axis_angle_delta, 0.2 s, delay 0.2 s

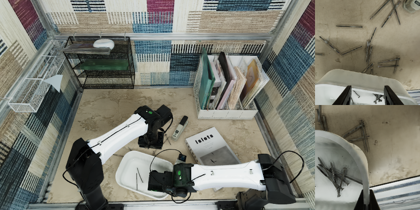R 90 -4 99, 28 4 -96, -34 -93 -13, 5. L 237 79 146, 4 -1 -100, -14 -99 0, 47. Camera -112 62 886, 62 -2 -78, -2 -100 0

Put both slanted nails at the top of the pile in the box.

right rotation: 0.08 -0.69 -0.72 0.1; gripper: 0.0
left position: 9.4 -5.3 -7.5; rotation: -0.12 -0.27 -0.95 37.0; gripper: 4.9
